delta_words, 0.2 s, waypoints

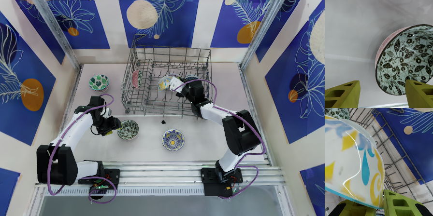R 68 758 618, -47 24 85, 53 -69 49, 6. L -259 868 379, 31 94 11, 89 -33 31, 45. Camera 960, -1 86 51, 100 1 0

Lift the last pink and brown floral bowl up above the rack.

R right 3 down 11 near 1 ccw 1 tipright 1 close 6 L left 1 down 5 away 4 tipaway 2 open 1
